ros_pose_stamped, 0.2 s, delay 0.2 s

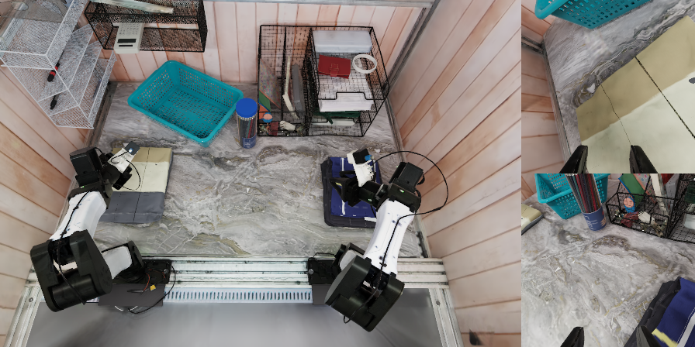R 232 -283 173, 64 60 -48, 58 -79 -21, 39. L 316 379 106, 78 5 -63, -42 -71 -57, 31. Camera -169 -47 950, 47 -1 -88, 0 -100 2
right_pose: {position: {x: 0.2323, y: -0.2832, z: 0.1726}, orientation: {x: -0.832, y: -0.217, z: -0.449, w: 0.243}}
right_gripper: {position: 0.0392}
left_pose: {position: {x: 0.3160, y: 0.3786, z: 0.1061}, orientation: {x: -0.839, y: 0.333, z: -0.390, w: 0.182}}
left_gripper: {position: 0.0313}

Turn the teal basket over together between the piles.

right_pose: {position: {x: 0.2253, y: -0.2249, z: 0.1921}, orientation: {x: -0.708, y: -0.310, z: -0.545, w: 0.326}}
right_gripper: {position: 0.0416}
left_pose: {position: {x: 0.3767, y: 0.3362, z: 0.1275}, orientation: {x: -0.646, y: 0.491, z: -0.499, w: 0.306}}
left_gripper: {position: 0.0390}
